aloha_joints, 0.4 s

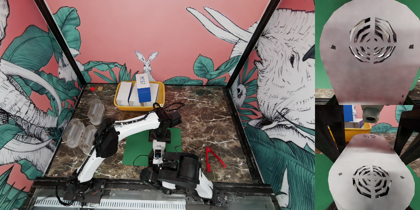R joints 80 118 25 56 76 36, 206 -54 43, 99 3 -16, 3 -100 1, 61. L joints -56 130 116 -78 -1 -57, 239 -55 83, -4 4 -100, 1 -100 -4, 70. Camera -106 -73 878, 60 5 -80, 8 -100 0
[-0.975, 2.275, 2.019, -1.361, -0.011, -0.999, 0.74, 1.402, 2.067, 0.432, 0.977, 1.320, 0.630, 0.64]

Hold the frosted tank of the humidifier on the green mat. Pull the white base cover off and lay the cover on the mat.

[-0.966, 2.254, 2.027, -1.373, 0.016, -0.982, 0.30, 1.399, 2.097, 0.412, 0.902, 1.213, 0.631, 0.21]
